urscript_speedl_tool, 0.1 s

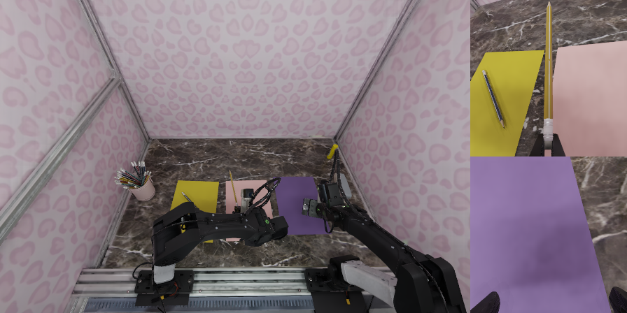R 357 782 374, 10 86 50, 98 0 -18, 88. L 18 723 341, -31 56 77, 94 29 17, 6. Camera 847, 1 76 65, 100 -1 0

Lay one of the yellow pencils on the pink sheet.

speedl(in_tool([0.000, 0.000, 0.000, 0.00, 0.00, 0.00]), a=5) # right
rq_move(1) # right
speedl(in_tool([-0.156, 0.210, -0.008, -0.20, -0.07, -0.63]), a=5) # left
rq_move(255) # left
